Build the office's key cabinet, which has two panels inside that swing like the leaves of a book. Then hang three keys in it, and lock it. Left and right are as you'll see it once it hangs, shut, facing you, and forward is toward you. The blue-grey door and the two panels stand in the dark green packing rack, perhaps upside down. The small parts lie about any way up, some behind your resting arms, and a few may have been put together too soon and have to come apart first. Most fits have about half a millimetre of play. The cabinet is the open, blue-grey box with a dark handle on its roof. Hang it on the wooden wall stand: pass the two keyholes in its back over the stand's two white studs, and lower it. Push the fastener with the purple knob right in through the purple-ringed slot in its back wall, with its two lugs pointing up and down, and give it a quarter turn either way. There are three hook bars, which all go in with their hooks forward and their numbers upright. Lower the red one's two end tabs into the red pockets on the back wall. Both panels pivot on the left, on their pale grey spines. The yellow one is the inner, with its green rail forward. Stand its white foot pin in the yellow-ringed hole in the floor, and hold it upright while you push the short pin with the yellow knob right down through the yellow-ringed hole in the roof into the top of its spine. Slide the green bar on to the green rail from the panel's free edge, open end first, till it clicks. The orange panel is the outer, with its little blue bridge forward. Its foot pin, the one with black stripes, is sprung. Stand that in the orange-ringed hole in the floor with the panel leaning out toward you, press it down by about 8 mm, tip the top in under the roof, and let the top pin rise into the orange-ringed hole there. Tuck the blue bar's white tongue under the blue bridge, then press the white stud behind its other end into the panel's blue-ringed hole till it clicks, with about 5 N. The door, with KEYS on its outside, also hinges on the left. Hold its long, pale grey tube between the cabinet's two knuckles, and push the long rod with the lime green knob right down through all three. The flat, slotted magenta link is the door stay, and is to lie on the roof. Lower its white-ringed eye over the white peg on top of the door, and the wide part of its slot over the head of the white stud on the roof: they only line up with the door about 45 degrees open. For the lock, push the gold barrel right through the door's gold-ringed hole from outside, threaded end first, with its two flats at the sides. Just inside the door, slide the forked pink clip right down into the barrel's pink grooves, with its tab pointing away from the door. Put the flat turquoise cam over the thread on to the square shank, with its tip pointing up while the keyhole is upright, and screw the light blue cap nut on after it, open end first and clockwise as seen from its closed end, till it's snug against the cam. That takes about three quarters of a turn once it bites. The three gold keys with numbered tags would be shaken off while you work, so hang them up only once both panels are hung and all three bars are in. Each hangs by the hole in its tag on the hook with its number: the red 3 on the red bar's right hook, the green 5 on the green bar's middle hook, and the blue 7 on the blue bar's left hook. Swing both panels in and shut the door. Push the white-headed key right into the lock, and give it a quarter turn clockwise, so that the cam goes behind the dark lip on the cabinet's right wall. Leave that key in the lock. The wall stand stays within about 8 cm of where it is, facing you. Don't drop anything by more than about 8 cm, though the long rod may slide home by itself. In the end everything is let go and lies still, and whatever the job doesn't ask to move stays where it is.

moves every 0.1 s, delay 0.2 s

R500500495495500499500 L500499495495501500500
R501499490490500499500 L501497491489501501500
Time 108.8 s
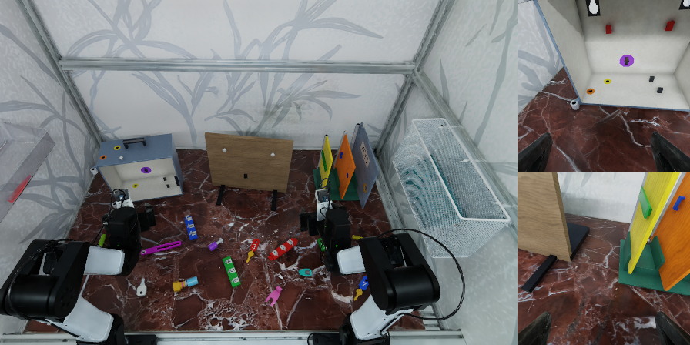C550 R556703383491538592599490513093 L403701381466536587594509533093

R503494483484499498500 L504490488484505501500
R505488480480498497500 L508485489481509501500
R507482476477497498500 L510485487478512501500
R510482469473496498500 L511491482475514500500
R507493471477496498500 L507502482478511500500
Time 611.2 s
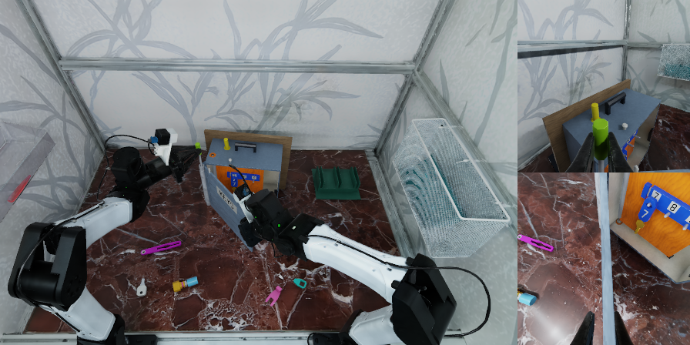C550 R497682356455570555579502562014 L463649396579497561561500421013

L500530500495499502500
L500530500495499502500
L500529500495499502500
L500527500495499502500
L500527499495499502500
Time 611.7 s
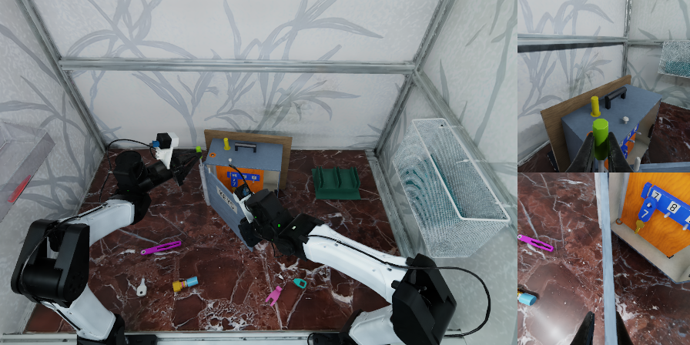C550 R497682356455570555579502562014 L463653396579497561561500421013

L500528499495499502500
L500528499495499502500
L500528499495500502500
L500527499495500502500
L500526499495499502500
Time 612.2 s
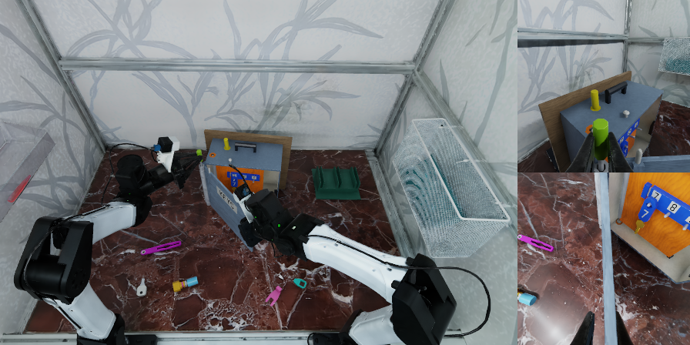C550 R497682356455570555579502562014 L463656396579497561561500421013

L500525499495499502500
L500524499495499503500
L500524499494499503500
L500524499494499503500
L500524499494499503500
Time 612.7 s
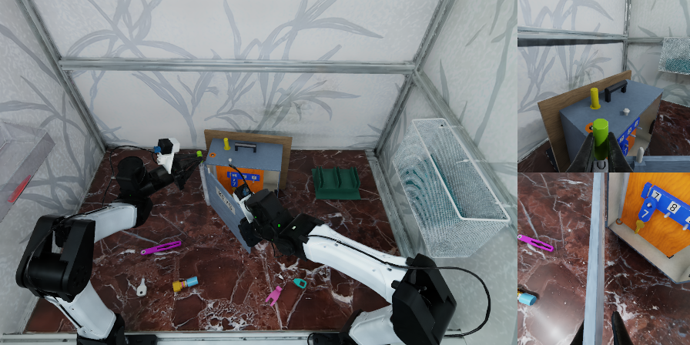C550 R497682356455570555579502562014 L463657396580497561561500420012

L500523500494499503500
L500522500494499503500
L501522500494499503500
L502523499494500503490
L503524499493500503490
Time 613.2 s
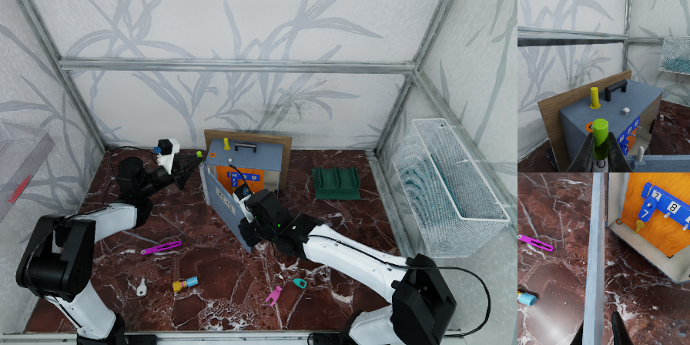C550 R497682356455570555579502562014 L463657396579497561561500421012

L504525499493500503490
L504522499494500503490
L504519498493500502490
L504521498492500502490
L504523497491501502490
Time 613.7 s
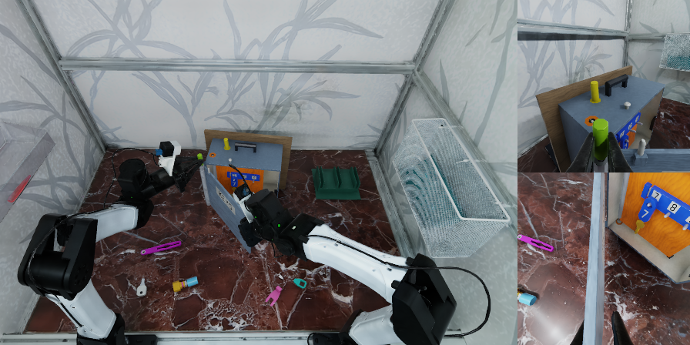C550 R497682356455570555579502562014 L463660396579498561561500421012

L504525496490501502490
L502525497490500502490
L500525497490500502490
L500524498491500502490
L500524499491501502490
L500523498491501502490
L500522498491501502490
L500522498491500502490
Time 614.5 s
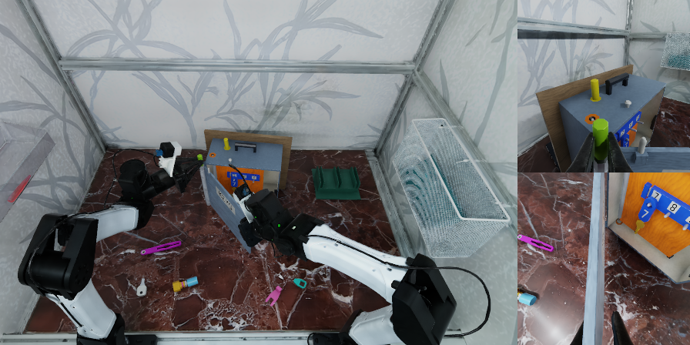C550 R497682356455570555579502562014 L463661396579499561561500421012

L500522498491500502490
L500522498491500502490
L500520498491501502490
L500519498492501502490
L500519498492501502490
L500513498494501501490
L500507498496500501490
L500501498498500501490
L500496498501500500490
L500496498
L500497498
L500497498
L500497498
L500497498
L500497498
L500498498
L500498498
L500498499
L500498499500501500518
L500498499500501500518
L500497499500501500514
L504485498506502499500
L507480498508503499500
L506479498509503499500
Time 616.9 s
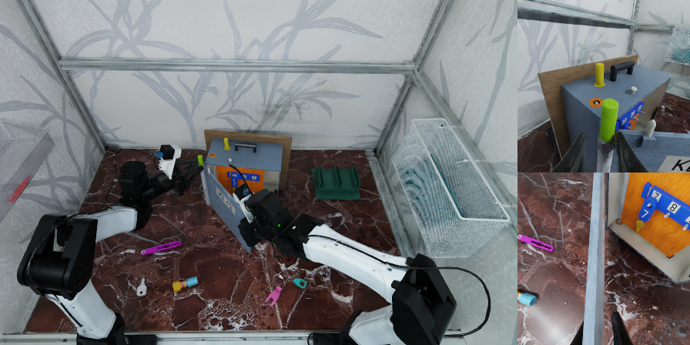C550 R497682356455570555579502562014 L462666397577505563563494423029

L505480498508502499500
L504481499507502499500
L503484500506501499500
L503488499504501500500
L502494498
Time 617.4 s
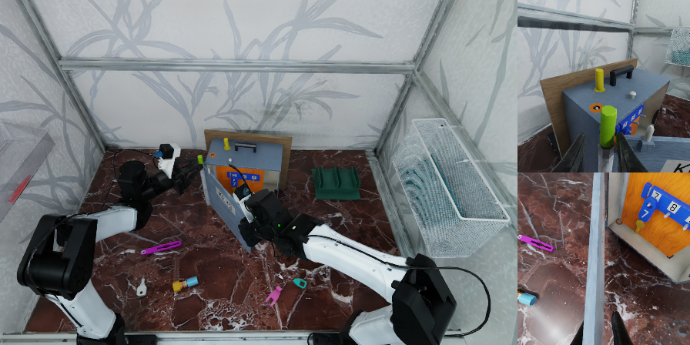C550 R497682356455570555579502562014 L462663397577501563563498423029

hold
hold
L501504500
L500504501
L500504501
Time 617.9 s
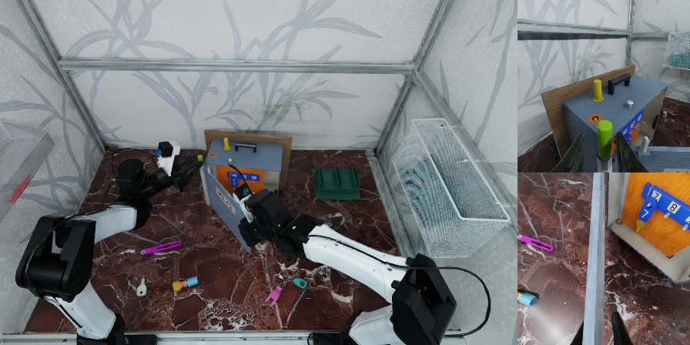C550 R497682356455570555579502562014 L462660397578499563563501422029

L500504501
L500504501
L500504500
L500503500
L500502500
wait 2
L495500495501501499508
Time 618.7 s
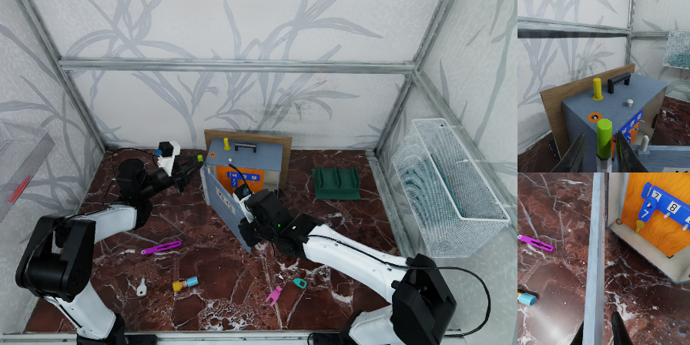C550 R497682356455570555579502562014 L462661397578500563563500422029

L491500491501502499508
L483507482500502501505
L475515475498502503500
L471525476497500508500
L472533481495500511500
L474542485493499514500
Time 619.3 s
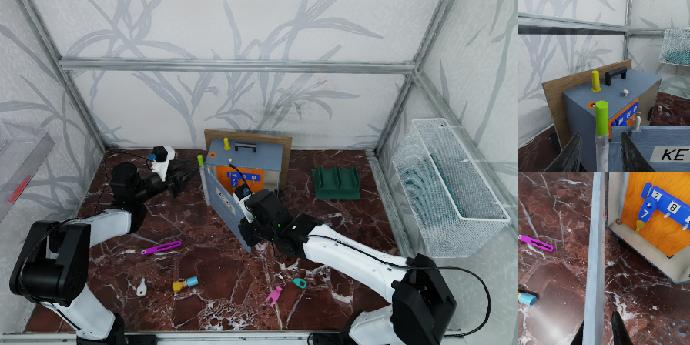C550 R497682356455570555579502562014 L456663392579502562562501421037

L483537489493500511500
L482540487492500512500
L479541485492501515500
L477540484492500515500
L475542481492501517500
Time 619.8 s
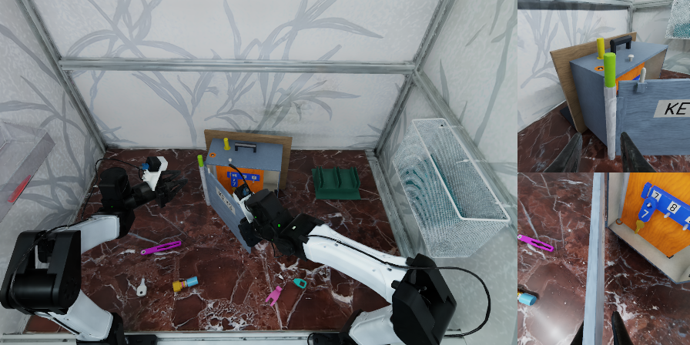C550 R497682356455570555579502562014 L448674389576518562562507422037

L475544478491503518500
L477539478492503516500
L476537476491505516500
L476534474492506516500
L478528477493506515500
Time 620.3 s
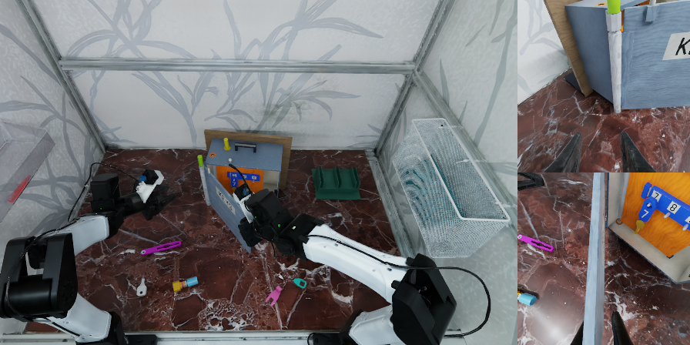C550 R497682356455570555579502562014 L438688384570539559560512421037

L477528473492507515500
L476529470491508516500
L476527472491507514500
L476529467489508514500
L476531463487510513500
